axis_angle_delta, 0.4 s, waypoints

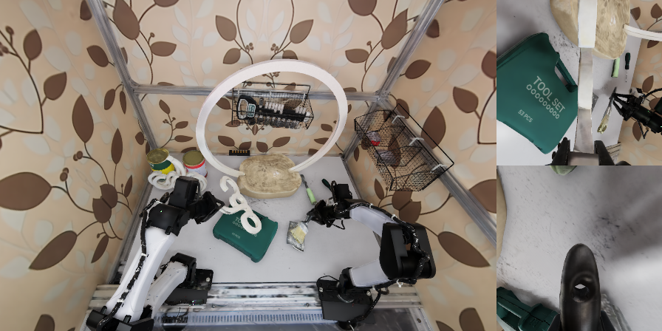R 287 -204 63, 26 47 -85, -58 -63 -52, 25. L 194 192 251, 53 -53 -66, 30 -61 73, 17. Camera -176 90 909, 66 1 -75, 7 -100 4

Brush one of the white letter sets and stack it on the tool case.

right position: 0.6 0.4 1.3; rotation: 0.44 -0.90 -0.04 3.4; gripper: 0.0
left position: -2.0 -6.8 2.3; rotation: -0.12 -0.70 -0.70 32.8; gripper: 0.0
